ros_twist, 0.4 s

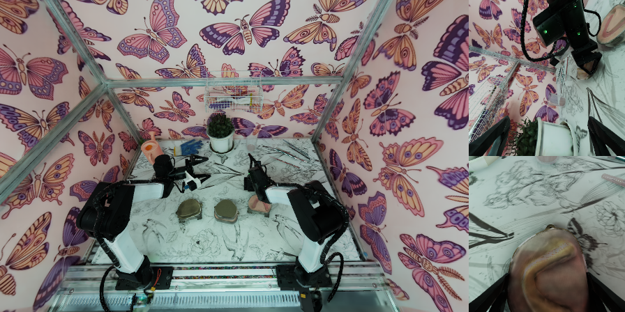R 414 -158 25, 70 2 -72, 1 -100 -2, 89. L 396 79 175, 26 -97 -5, -30 -3 -96, 95. Camera -49 -48 798, 64 0 -77, -1 -100 -1

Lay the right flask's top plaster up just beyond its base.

right_twist: {linear: {x: -0.001, y: 0.001, z: -0.001}, angular: {x: -0.01, y: 0.01, z: 0.00}}
right_gripper: {position: 0.060}
left_twist: {linear: {x: 0.000, y: -0.001, z: 0.001}, angular: {x: 0.01, y: 0.00, z: 0.01}}
left_gripper: {position: 0.095}
